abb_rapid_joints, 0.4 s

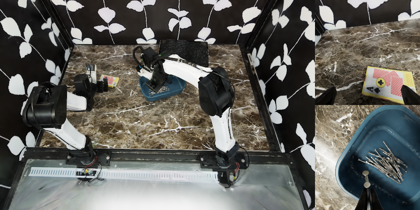R joints 43 118 101 -58 -1 -13, 335 11 96, 17 18 -97, 82 -57 4, 2. L joints 4 92 25 45 1 9, 403 324 80, 92 4 -40, -1 -99 -12, 95. Camera -193 -35 842, 50 3 -87, 3 -100 -2
T_ROB_R: MoveAbsJ [43.3,118.4,100.6,-58.4,-0.5,-13.0], vmax, fine, tool0;
T_ROB_R: g_MoveTo 2.4;
T_ROB_L: MoveAbsJ [3.9,92.0,25.1,44.5,1.0,8.9], vmax, fine, tool0;
T_ROB_L: g_MoveTo 94.6;

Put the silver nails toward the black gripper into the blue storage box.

T_ROB_R: MoveAbsJ [36.2,130.8,113.2,-61.4,-5.1,-46.6], vmax, fine, tool0;
T_ROB_R: g_MoveTo 0.0;
